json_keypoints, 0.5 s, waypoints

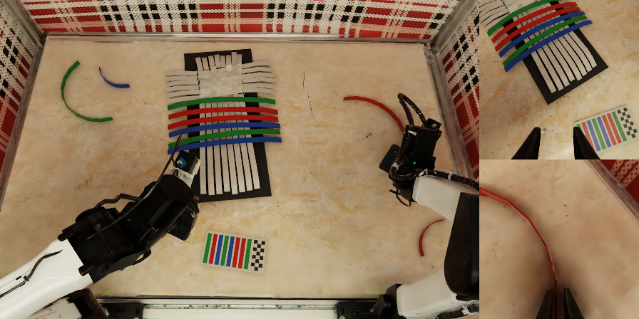R 364 -409 18, 53 -35 -78, -54 -84 1, 14. L 220 106 162, 56 -28 -78, -45 -89 0, 31. Camera -2 8 859, 40 -1 -92, -1 -100 1
{"right": {"points": [300.8, -366.7, 110.7, 373.0, -394.4, 17.4, 354.6, -422.8, 17.8]}, "left": {"points": [152.1, 139.5, 255.5, 208.3, 83.2, 162.2, 231.1, 128.6, 162.4]}}

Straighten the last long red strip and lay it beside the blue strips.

{"right": {"points": [299.3, -366.5, 107.7, 368.1, -400.2, 14.9, 357.2, -417.0, 15.0]}, "left": {"points": [152.2, 139.7, 255.7, 208.5, 83.4, 162.3, 231.3, 128.9, 162.6]}}
